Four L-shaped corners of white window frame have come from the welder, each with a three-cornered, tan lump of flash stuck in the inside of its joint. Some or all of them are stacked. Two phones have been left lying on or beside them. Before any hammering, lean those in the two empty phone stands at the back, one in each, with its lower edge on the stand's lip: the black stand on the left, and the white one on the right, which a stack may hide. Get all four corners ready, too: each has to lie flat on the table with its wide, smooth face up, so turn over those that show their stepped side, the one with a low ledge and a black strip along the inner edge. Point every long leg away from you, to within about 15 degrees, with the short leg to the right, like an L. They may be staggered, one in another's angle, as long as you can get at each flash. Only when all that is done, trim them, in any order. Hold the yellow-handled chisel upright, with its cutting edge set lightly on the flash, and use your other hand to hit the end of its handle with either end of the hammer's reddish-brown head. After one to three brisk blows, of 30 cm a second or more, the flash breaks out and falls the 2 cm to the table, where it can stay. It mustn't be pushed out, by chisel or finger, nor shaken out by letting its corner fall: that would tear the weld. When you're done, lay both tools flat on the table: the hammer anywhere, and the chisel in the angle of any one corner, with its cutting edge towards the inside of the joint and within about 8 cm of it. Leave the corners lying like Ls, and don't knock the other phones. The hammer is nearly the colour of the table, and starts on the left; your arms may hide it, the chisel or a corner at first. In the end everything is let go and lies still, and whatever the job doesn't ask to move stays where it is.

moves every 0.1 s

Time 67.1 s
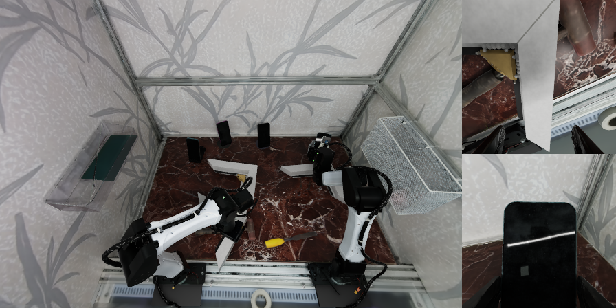C552 R618704419541521589591487461071 L492695308501600491586494449067

R500461530520497499490 L500503499
R498456522519498499490 L500503500
R499456515517499499490
R499457510516499499490
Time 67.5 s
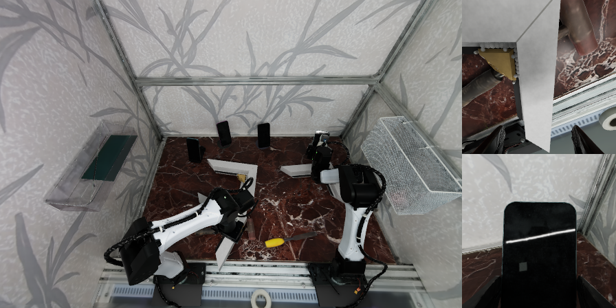C552 R617705424540518590592488462071 L492696308500600490586495449067

R499458510515499499490
R500458510515499499490
R500459509515499499490
R500461508514499499490
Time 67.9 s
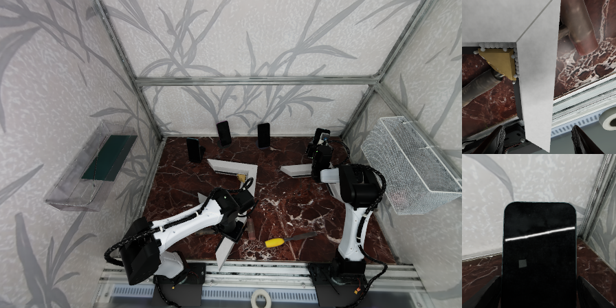C552 R617700426539513591592490462071 L492696308500600490586495449067

R500469505511500500490
R500478503508500500490
R500485501505500500490
R500490500503500500490
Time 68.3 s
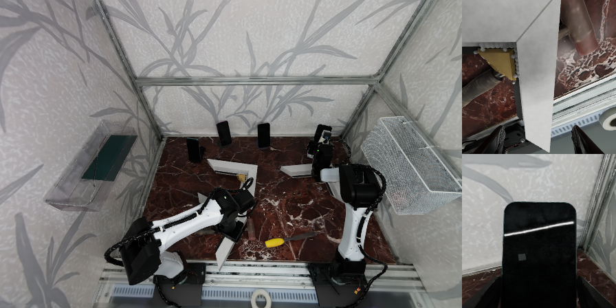C552 R617695427539506592592492461071 L492696308500600490586495449067

R500493500
R500495500
R500495499
R500495500
R500496499
R500496499
R500496500
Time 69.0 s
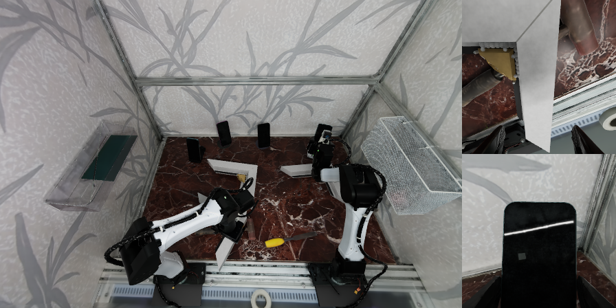C552 R617694427539505592592493461071 L492696308500600490586495449067

R500498500
hold
R500502500
R500502500
R500502500
R500502500
R500502500
R500502500
R500502500
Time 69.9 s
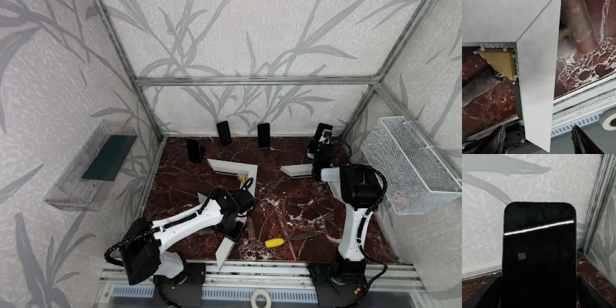C552 R617693427539505592592493461071 L492696308500600490586495449067

hold
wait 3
R500507502
R501514504
R502521506
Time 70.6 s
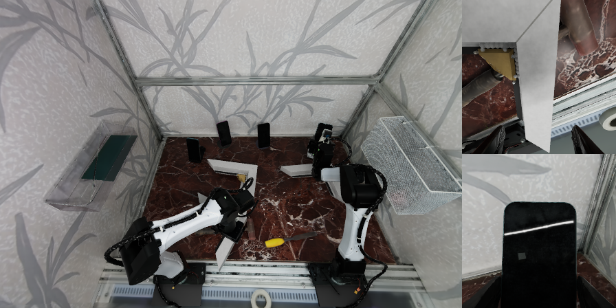C552 R617693428539505592592493461071 L492696308500600490586495449067

R502529507
R502532505
R501535502497501500490
R500531500
